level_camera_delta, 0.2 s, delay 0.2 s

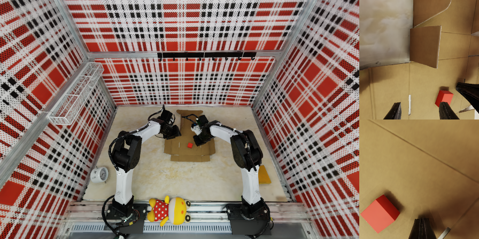R 111 866 501, -28 95 12, 87 20 46, 0. L -26 821 534, 49 84 22, 86 -50 1, 40. Camera 882, -1 77 63, 100 1 0

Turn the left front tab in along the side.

R512521483492501493500 L478485441508498494499
